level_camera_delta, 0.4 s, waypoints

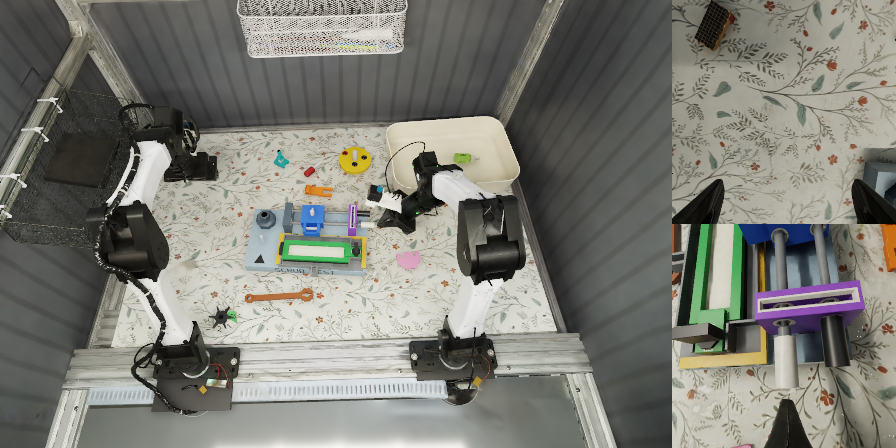R 99 883 512, -66 76 -2, 11 12 99, 0. L -389 815 632, 1 93 36, 100 -1 1, 83. Camera 959, -2 86 50, 100 3 0

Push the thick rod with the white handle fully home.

R489501502499501500500 L500498500501500500501
